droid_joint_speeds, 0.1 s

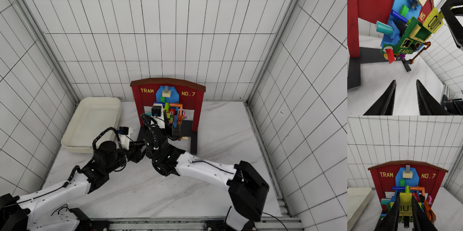R joints 58 94 69 26 63 -2, 361 -17 326, 100 -10 1, -10 -99 2, 21. L joints -36 67 31 22 10 -30, 294 58 197, 67 -70 -25, -51 -68 53, 40. Camera -120 -62 880, 64 0 -76, 0 -100 0

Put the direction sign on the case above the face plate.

[-0.02, 0.01, -0.01, -0.01, -0.01, 0.00, 1.00, 0.00, 0.00, 0.00, 0.00, 0.00, 0.00, 0.56]
